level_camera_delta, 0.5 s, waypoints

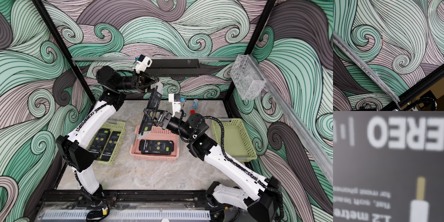R -71 425 362, -89 -25 38, 5 78 62, 91. L -33 348 444, 97 -16 -20, -25 -81 -54, 58. Camera 883, 0 76 65, 100 1 0

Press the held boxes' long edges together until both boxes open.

R505500496495510488491 L500500499500500500493
